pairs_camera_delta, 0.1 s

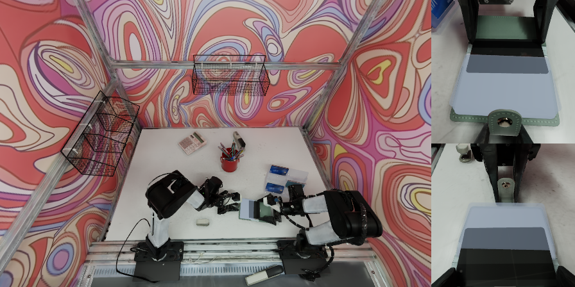R 218 322 854, -89 20 41, 12 -76 64, 84. L 103 316 873, 85 39 34, -9 76 -64, 21. Camera 888, 1 -63 -77

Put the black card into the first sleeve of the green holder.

R: position x=-3 y=+3 z=+3 rotation rx=+0.1 ry=+1.5 rz=-0.1 grip=-5 | L: position x=+0 y=+0 z=+0 grip=-7
